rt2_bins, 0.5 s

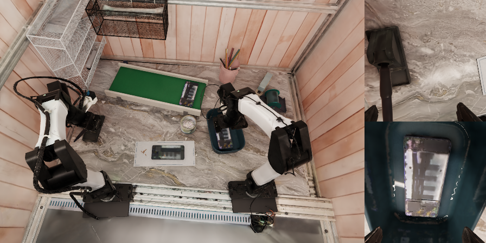R 247 -214 98, -2 -1 -100, 15 -99 0, 90. L 264 375 148, 18 -14 -97, -33 -94 7, 87. Camera -151 0 942, 46 -2 -89, -3 -100 0

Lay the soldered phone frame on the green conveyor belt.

0 128 128 128 128 128 128 8 116 81 128 119 116 86 19
